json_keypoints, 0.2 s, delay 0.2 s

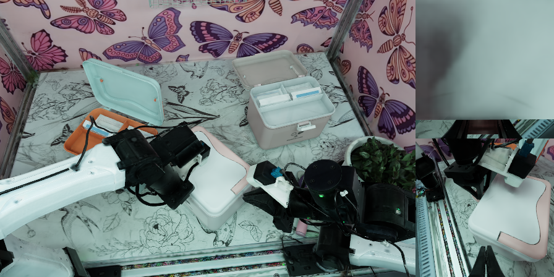R 96 -106 207, 37 77 -51, 90 -44 -1, 0. L 159 45 137, 15 -20 -97, -78 -62 0, 31. Camera -128 5 782, 55 -6 -83, -10 -99 0
{"right": {"points": [51.5, -198.9, 268.5, 87.4, -101.7, 207.2, 105.3, -110.5, 207.0]}, "left": {"points": [140.4, 68.9, 253.3, 138.7, 29.4, 137.3, 178.3, 60.7, 137.0]}}

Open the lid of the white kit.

{"left": {"points": [140.6, 68.3, 253.9, 139.5, 32.4, 137.1, 175.9, 61.1, 137.1]}}
